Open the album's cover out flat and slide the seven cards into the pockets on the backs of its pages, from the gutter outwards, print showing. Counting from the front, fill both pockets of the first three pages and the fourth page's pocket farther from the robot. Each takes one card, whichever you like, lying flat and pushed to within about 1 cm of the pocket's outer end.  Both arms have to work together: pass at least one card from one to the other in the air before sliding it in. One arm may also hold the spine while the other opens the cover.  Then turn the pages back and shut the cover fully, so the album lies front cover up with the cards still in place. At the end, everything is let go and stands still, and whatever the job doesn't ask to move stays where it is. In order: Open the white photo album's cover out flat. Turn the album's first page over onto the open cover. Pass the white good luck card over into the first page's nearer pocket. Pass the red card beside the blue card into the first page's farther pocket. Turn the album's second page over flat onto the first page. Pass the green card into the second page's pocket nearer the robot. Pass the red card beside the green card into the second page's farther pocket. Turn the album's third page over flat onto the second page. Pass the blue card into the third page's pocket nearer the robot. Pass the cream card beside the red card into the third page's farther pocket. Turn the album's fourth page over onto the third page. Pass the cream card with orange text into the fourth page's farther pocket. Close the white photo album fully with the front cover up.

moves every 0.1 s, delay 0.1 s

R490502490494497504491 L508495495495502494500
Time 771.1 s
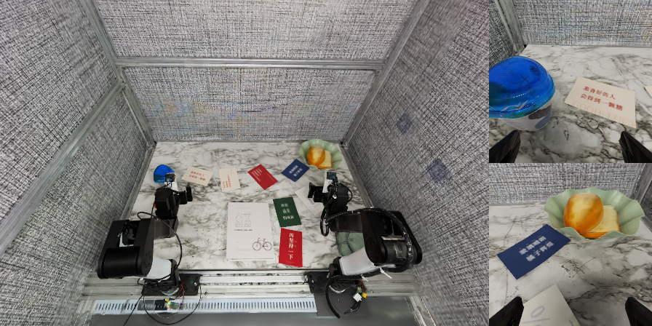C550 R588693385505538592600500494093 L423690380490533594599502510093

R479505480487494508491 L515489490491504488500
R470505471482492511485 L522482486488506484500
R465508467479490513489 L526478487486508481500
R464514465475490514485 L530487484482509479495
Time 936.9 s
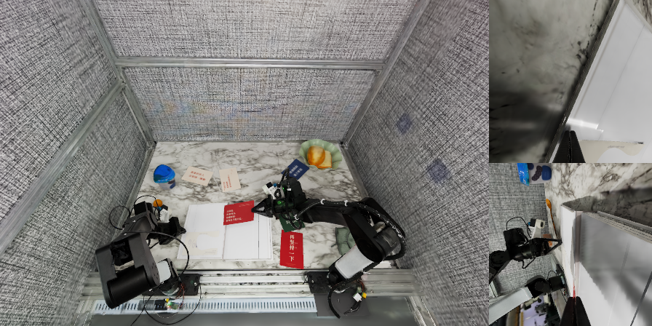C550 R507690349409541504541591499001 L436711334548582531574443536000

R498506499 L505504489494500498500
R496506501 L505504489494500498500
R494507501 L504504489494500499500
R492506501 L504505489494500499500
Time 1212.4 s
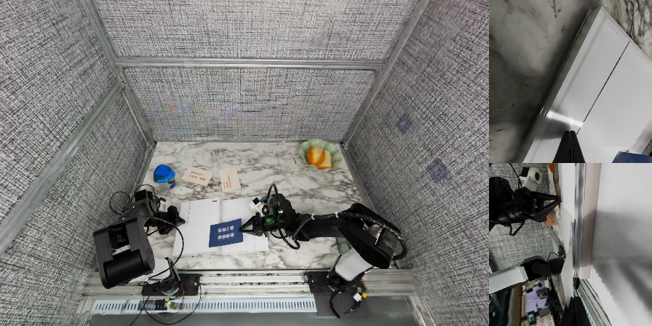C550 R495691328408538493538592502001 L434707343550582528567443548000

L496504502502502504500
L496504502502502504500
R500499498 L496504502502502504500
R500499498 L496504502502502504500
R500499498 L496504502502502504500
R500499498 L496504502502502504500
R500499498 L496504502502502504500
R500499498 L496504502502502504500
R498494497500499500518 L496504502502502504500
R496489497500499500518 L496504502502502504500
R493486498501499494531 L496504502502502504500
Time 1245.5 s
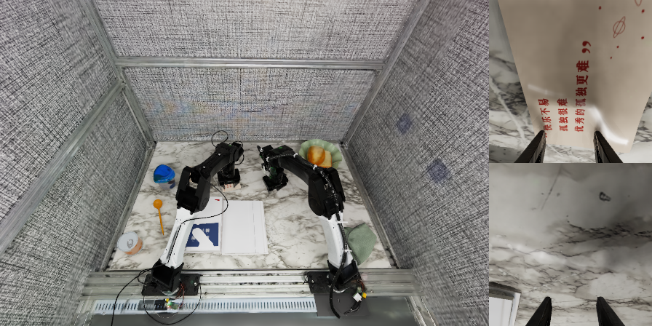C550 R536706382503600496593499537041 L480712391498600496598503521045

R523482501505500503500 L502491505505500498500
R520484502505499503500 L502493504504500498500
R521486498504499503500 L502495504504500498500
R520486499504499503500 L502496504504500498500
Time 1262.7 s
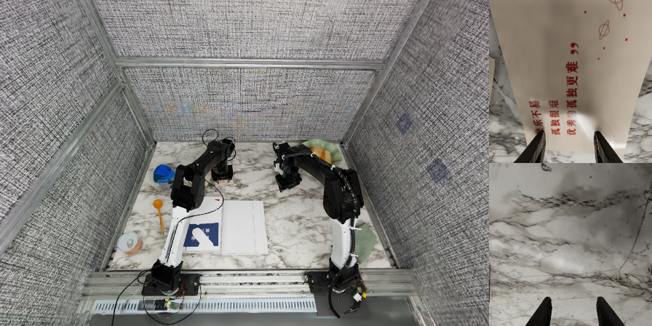C550 R547701381500600500593500537041 L472712400499600503599501513045

L541510478498506500500
L548511473497507500500
L549511470496507499500
L547511469495506499500
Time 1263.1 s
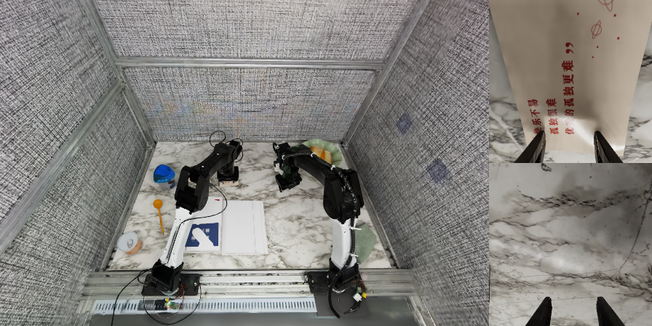C550 R547701381500600500593500537041 L480712398498600507600502506045

L544511468495505500500
L542511468494504500500
L542511468494505500500
L540511470494504500500
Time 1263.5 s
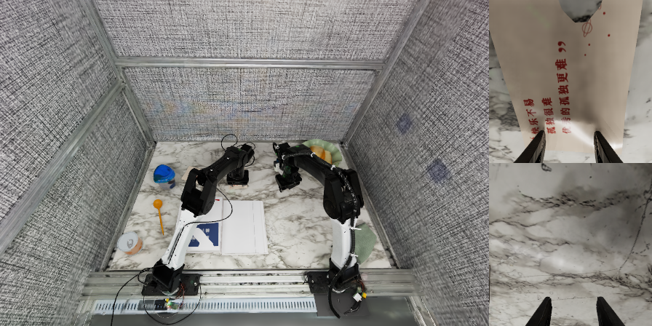C550 R547701381500600500593500537041 L492712394498600509600502500045

L537511470494504500500
L531511471493503501500
L527511472493503501500
L524511473493503501500
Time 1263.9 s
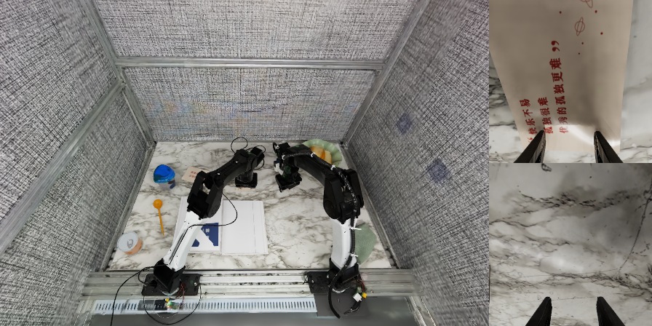C550 R547701381500600500593500537041 L502712391499599510600501496045

L522511473493502501500
L517511475493502501500
L513511477493501501500
L508503482494500500500
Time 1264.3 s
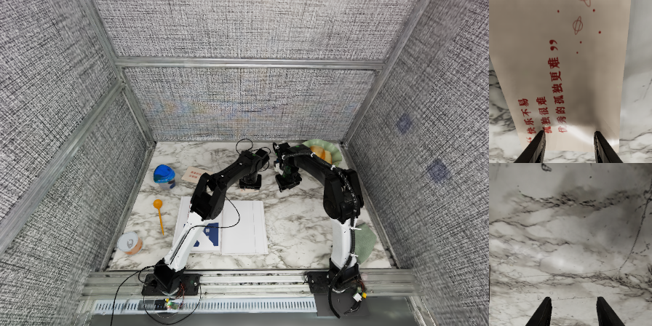C550 R547701381500600500593500537041 L506712389500599511600501494045

L505494486495500500500
L506485485495500500500
L506477485495500500500
L505477485496500499500
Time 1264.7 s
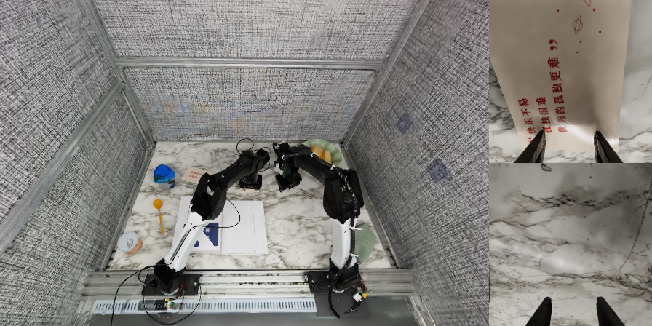C550 R547701381500600500593500537041 L506712388499600508600502493045

L506478487
L507479491
L508479494501499497500
L508479495501499497500
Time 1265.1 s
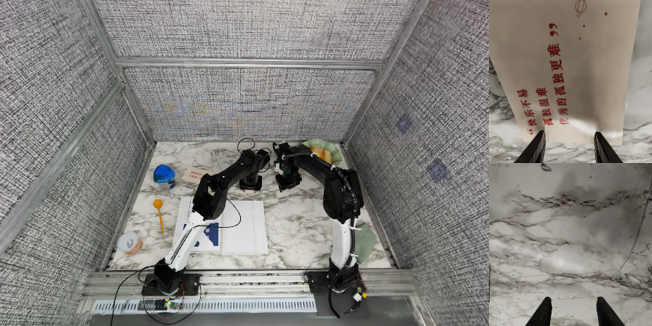C550 R547701381500600500593500537041 L505712386498600504600503493045

L509479496501499497500
L509479497502500497500
L507482500502500497500
L502488500
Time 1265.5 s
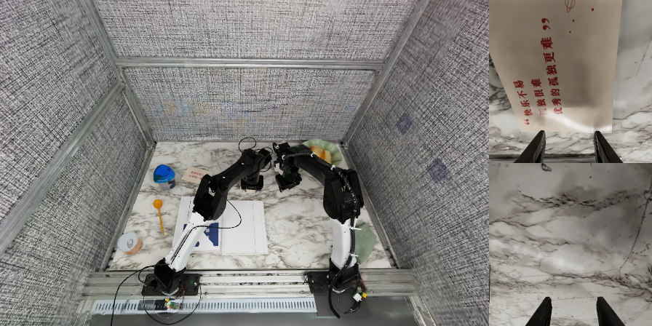C550 R547701381500600500593500537041 L507710384499600504600502493045

L500489502
L500491503502499498500
L500491503502499498500
L501492503
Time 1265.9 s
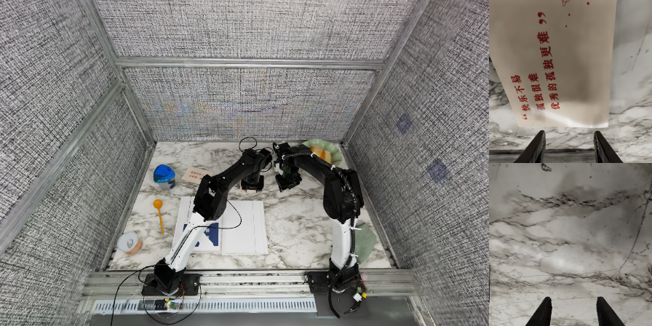C550 R547701381500600500593500537041 L508708384499600504600501493045

L501496502
hold
L500503501
L500503501
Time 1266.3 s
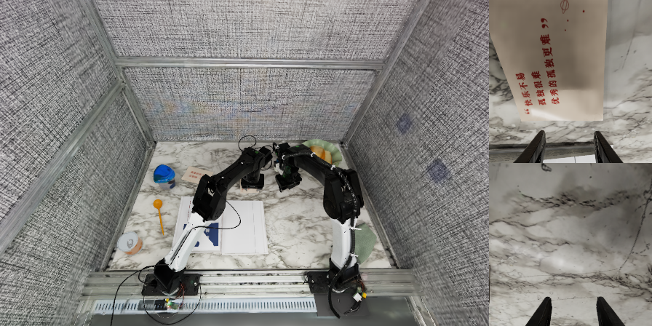C550 R547701381500600500593500537041 L508706384500600505600500493045

L500503500
L500503500
L499503499
L499503499
L499503499
L499502499
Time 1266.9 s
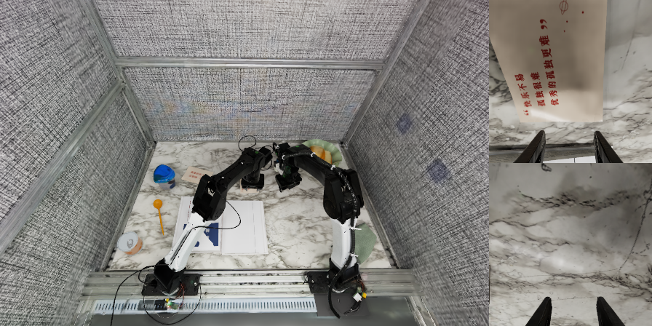C550 R547701381500600500593500537041 L508706384501600505600500493045

L499502499
L485501504500496501500
L471501509499491501500
L461499514500487500500
L455494520501484499500
